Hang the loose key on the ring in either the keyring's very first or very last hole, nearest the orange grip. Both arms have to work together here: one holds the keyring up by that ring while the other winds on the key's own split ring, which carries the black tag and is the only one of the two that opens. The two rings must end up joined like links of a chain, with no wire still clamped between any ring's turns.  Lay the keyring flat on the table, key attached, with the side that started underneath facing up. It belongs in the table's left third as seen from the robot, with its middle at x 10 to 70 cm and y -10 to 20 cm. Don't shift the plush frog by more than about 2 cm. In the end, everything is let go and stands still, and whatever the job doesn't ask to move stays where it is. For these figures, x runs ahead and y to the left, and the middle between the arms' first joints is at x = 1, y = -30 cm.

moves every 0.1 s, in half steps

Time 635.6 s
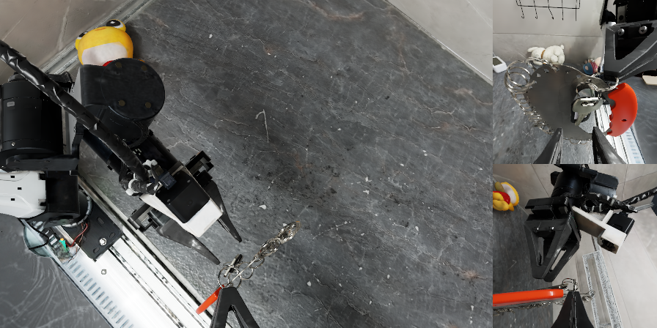C574 R490599247486506599528405510001 L489610257567531432429497429031

L493478496499504493500
L496484496
L499496499
L500500500
hold
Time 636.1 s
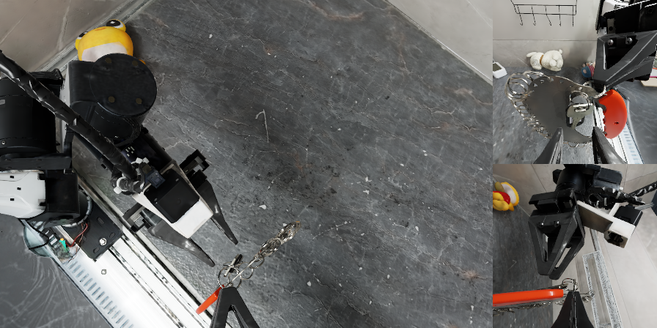C574 R490599247486506599528405510001 L488608257566528431428498431031

hold
R500500500497500511500 L497496503503492503495
R500500500494500523500 L494492503504484507495
R500498500492500531500 L492488506506476508494
R500498500490500535500 L492488506506472511494
R500498500489500537500 L494496511507468516494
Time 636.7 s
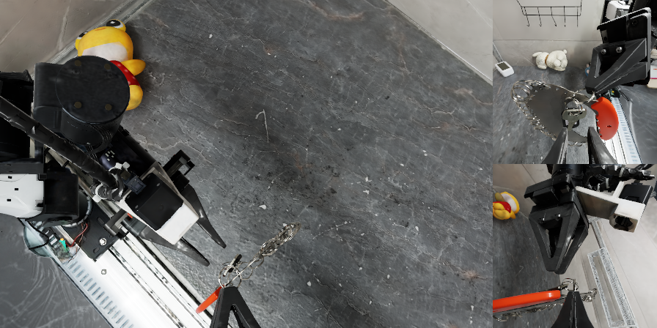C574 R491599247486507599542410512001 L486604256571530436433500426021

R500496500487498538500 L497500514506464517494
R500494500487498538500 L497502517507462518494
R499492499487498538500 L497502520507462518495
R497494497487498538500 L499498521507462516500
R499496499486498537500 L499500524507460516500
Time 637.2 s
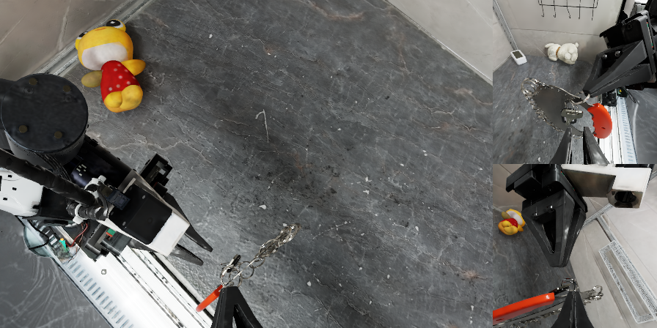C574 R491599247484509598561423517001 L484601256577538448445499417014

R500496500486498537500 L497500523507460516500
R500496500485498538500 L497498525507460516500
R497496497486498540500 L502498524506458514500
R497496497486496540500 L506502520506458514500
R497496497487496538500 L507504516506458514500
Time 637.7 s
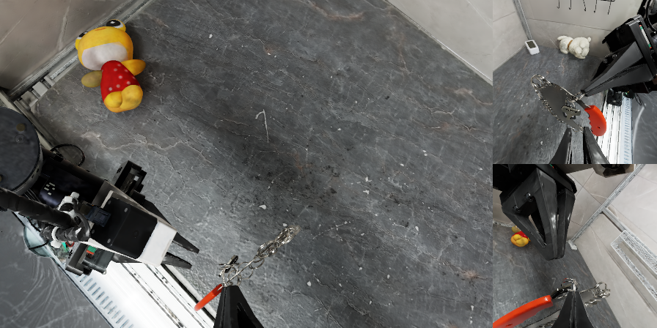C574 R491600248482511598577440521001 L481598255581544461458499409014

R499494499487498538500 L509502517506458514500
R497490497487498538500 L513502518506456514500
R499488496487498538500 L513504518504456513500
R500490497487498538500 L510504518504456513500
R500492497487498538500 L507502518506456511500
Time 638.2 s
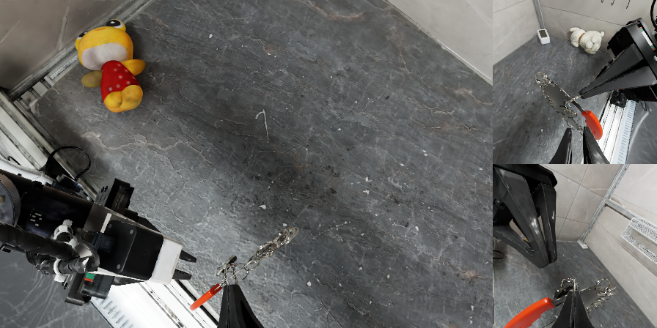C574 R492600248480513597589461524001 L481597253582551474472497404014

R499494496486496540500 L507498518504456510500
R499492496486496540500 L504498518504456510500
R497488494489496540500 L504502518506456511500
R497488494489496540500 L502500518507458510500
R497488494489496540500 L502500518509458508500
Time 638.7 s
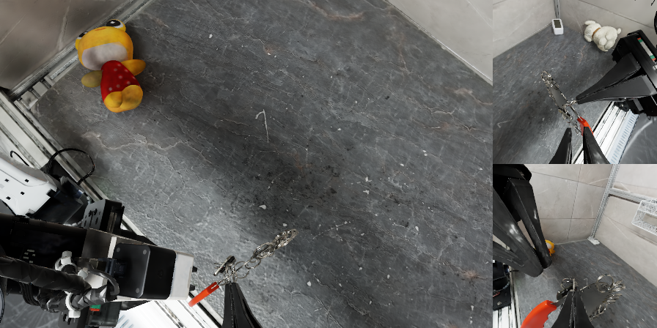C574 R492600248476515596595484526001 L481595250581557489489496401014

R500486494489498540500 L500502520509458508500
R499486493493498530500 L500506523510466507500
R499484493496498518500 L500508525510474504500
R499484493499498510500 L499510527510480501500
R501484493500498506500 L500506520510486499500
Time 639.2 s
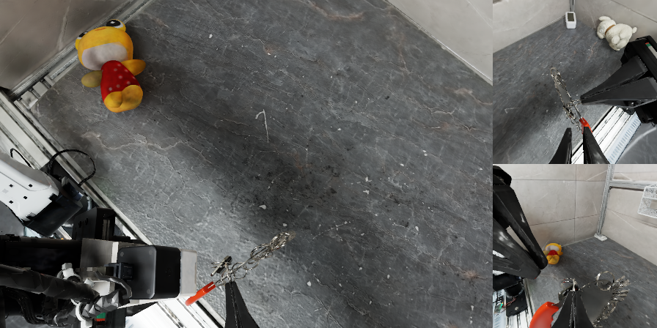C574 R491601248475515596597498526001 L481595251579561498501496400014

R501484493 L501504516508488497500
R501484493 L503504514508490497500
R501484493 L504504513507492499500
R501490496 L504504510507494499500
L503504506506496500500
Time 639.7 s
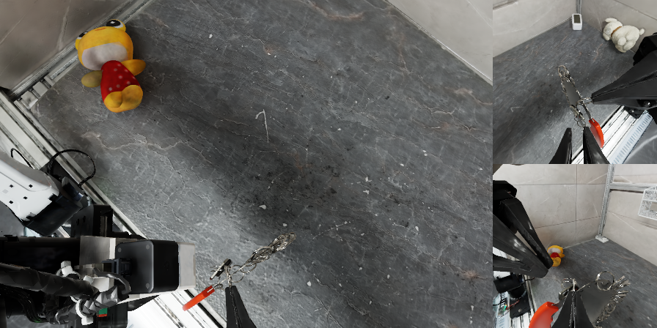C574 R492598247474514595596500527001 L481595253580560503505499400014

L501504501
R500504500
hold
hold
hold
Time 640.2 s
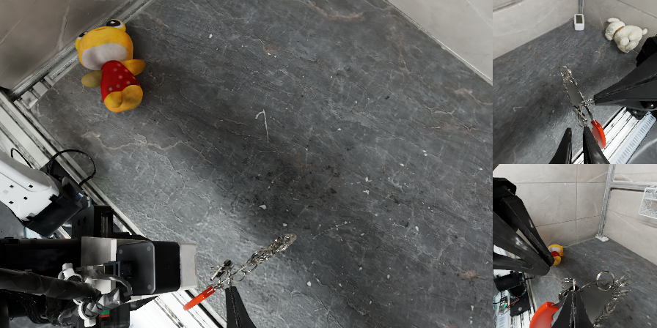C574 R492599247473515595596500527001 L481595253580560505506500400014

hold
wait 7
L504506499
L507510499
L511514497
L514514494497498500500
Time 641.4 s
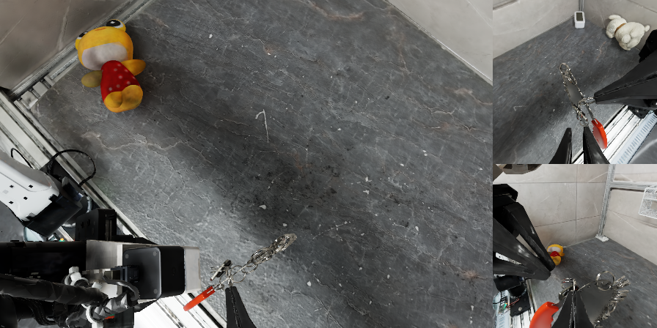C574 R492599247473515595596500527001 L482597253579561506506502400014

L513506496
L514504494
L517508494
L514508494
L511504494
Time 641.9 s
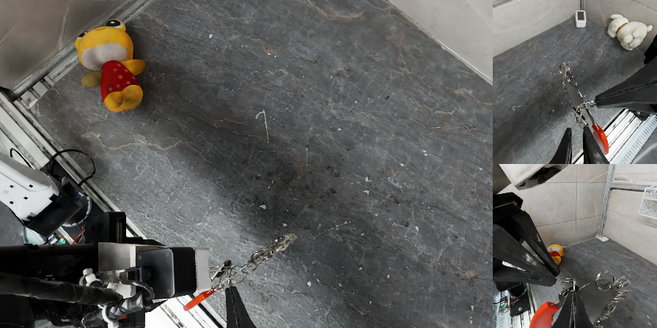C574 R492599247473515595596500527001 L483599253579561506507501400014

L508498494
L508498494
L507498496
L507498496
L506500497
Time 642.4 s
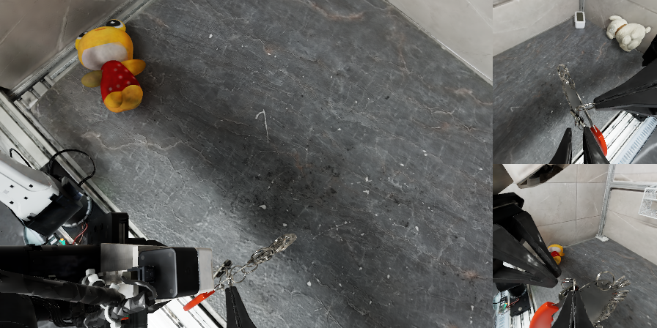C574 R492599247473515595596500527001 L484599252580560506507500400014

L503500497
hold
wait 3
L501502501
L504502501
L507504501
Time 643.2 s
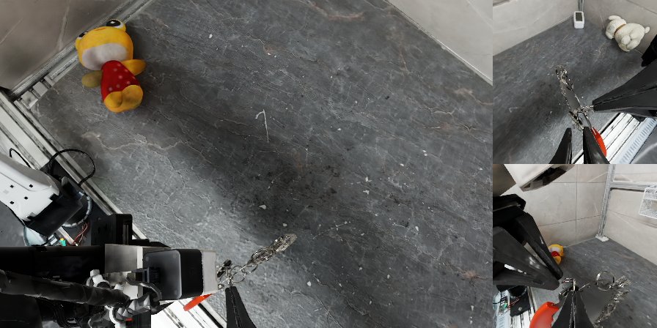C574 R492599247473515595596500527001 L485599252580560505506500400014

L509502503
L509502503
L510502501
L508502500
L508502500
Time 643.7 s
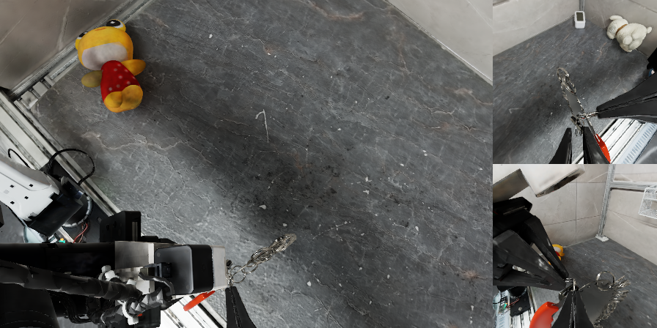C574 R492599247473515595596500527001 L486600253579561505507500400014

L506500500
hold
hold
hold
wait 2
L500500500500500500495
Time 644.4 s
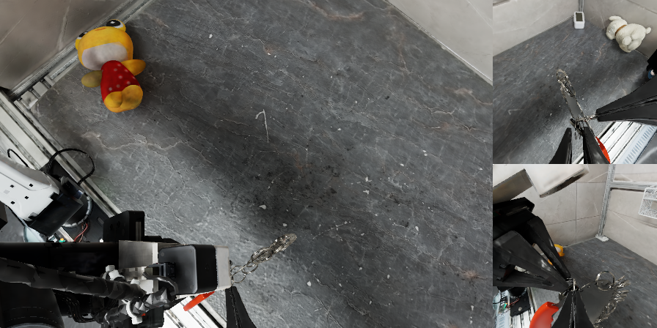C574 R492599247473515595596500527001 L487600253580560505506500400014

L500500500500500500495
L500500500500500500495
L500500500500500500495
L500500500500500500495
L500500500500500500495
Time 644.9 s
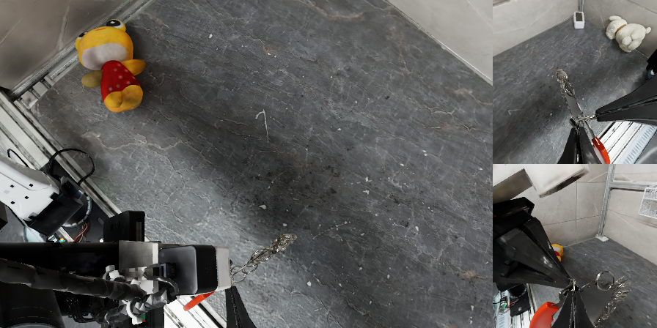C574 R492599247473515595596500527001 L487600253580560505506500400004

hold
hold
hold
L500500500500498500507
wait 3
L497498500500498497500
R500500500499500501500 L496498501
R500500500499500504500 L494496503
L493494501500496494500
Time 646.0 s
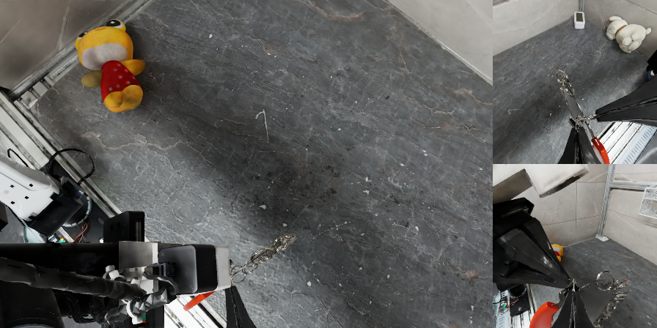C574 R492599247473515595596500527001 L487600252580560505507500400004

L492494503500496494500
R501500501497500506500 L489492503501496493500
R501500501497500509500 L489490503500498492500
R501500501497500511500 L489490503500498492500
R503500500496502516500 L489488503499498487500
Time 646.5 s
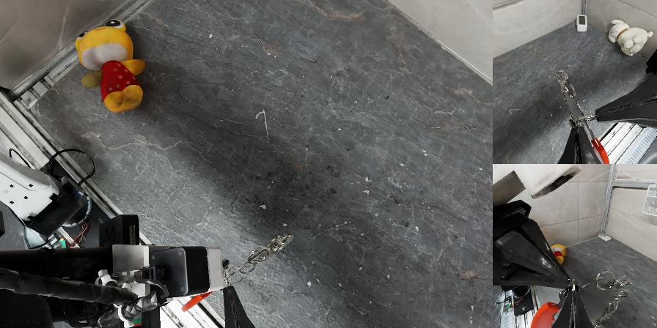C574 R491599247472515595596502528001 L486600252581558507509500400004

R503498500494502517500 L489488503499498484500
R504500501494502520500 L489486503498496482500
R507498501493502521500 L489486503497496480500
R507498501494504523500 L492484503498496479500
R510498501494506523500 L492484503498496479500
